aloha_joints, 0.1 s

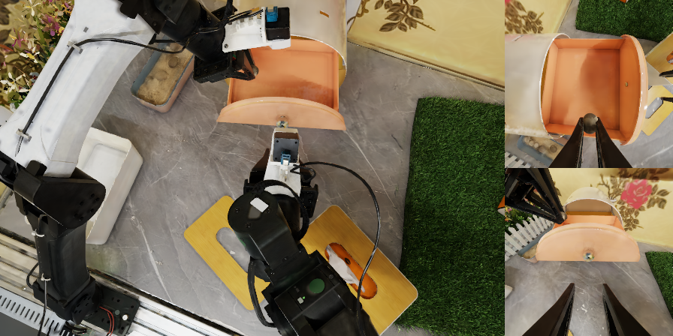R joints 57 97 70 -5 36 20, 342 43 212, 87 26 -42, 29 -96 1, 40. L joints -11 125 141 -85 27 55, 451 143 248, 23 -49 -84, -94 -34 -5, 15. Camera 162 13 742, 27 12 -96, 37 -93 -1
[-0.195, 2.185, 2.452, -1.480, 0.463, 0.967, 0.16, 0.995, 1.690, 1.216, -0.090, 0.623, 0.351, 0.43]

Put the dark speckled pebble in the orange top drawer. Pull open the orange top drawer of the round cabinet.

[-0.197, 2.165, 2.395, -1.437, 0.460, 0.964, 0.11, 0.995, 1.690, 1.216, -0.090, 0.623, 0.351, 0.42]
